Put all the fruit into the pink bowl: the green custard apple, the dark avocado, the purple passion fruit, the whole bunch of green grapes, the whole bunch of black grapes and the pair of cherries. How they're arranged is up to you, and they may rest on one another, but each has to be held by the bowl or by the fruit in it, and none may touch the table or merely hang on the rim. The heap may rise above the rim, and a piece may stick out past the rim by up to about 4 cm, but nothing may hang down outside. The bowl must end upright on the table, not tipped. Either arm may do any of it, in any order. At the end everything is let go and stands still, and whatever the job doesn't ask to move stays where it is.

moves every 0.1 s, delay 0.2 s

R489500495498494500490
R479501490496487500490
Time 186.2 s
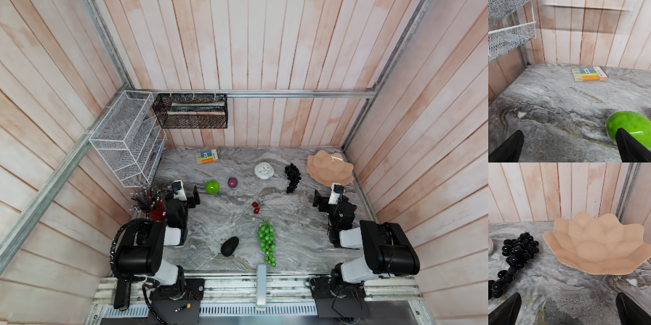C550 R588700376504525597600504494094 L423696378489519598599496512095

R467500484494480499494
R458501480492475498500
R453505477490472498500
R451511475488471497500
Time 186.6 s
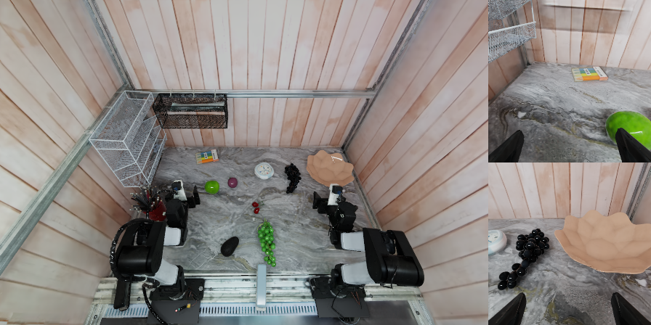C550 R583699374494527596600504505085 L423696378489519598599496512095

R451514474487471496500
R451513474487471496500
R452508476488471495500
R454502478490471495500
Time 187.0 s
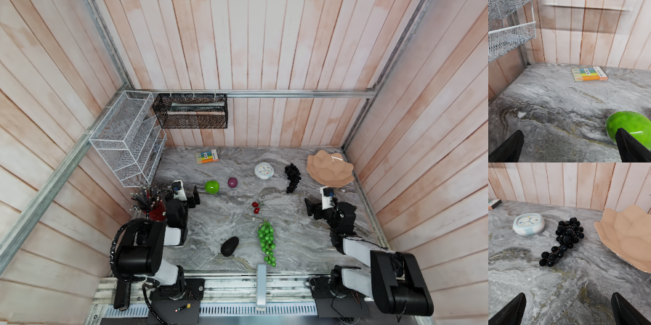C550 R567701365468537587594504533085 L423696378489519598599496512095

R454500477492471495500
R455500475492471494500
R455501474493471494500
R456498475494471494500
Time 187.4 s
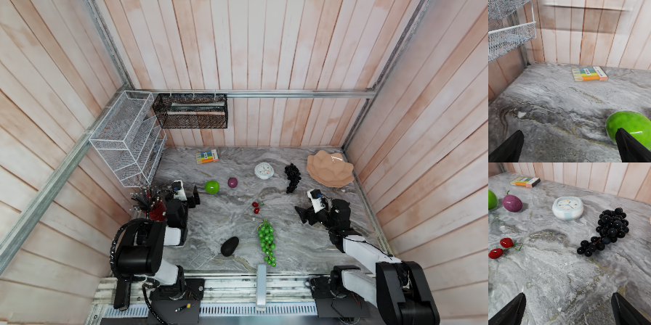C550 R556702360450546573584504554085 L423696378489519598599496512095

R457498475494471493500
R457499475494471493500
R458501474494471492500
R459501473495472492500
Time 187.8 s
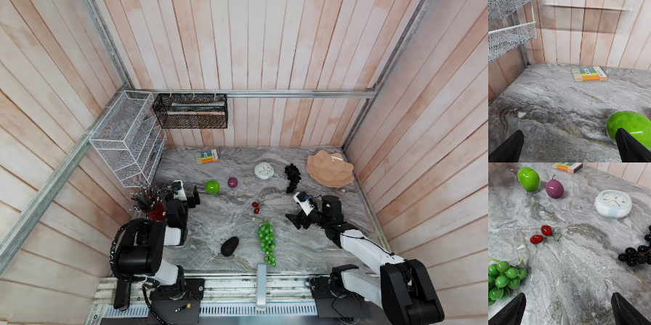C550 R542702353435554554566503575085 L423696378489519598599496512095

R460500473495472492500
R460499474496472492500
R461499474497472492500
R461499473497472492500
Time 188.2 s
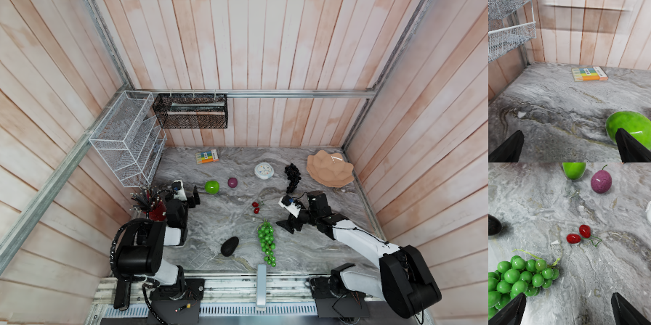C550 R528703345428563529539503592085 L423696378489519598599496512095

R462499472497473491500
R462499473498473491500
R463499473499473491500
R465501474499473491500
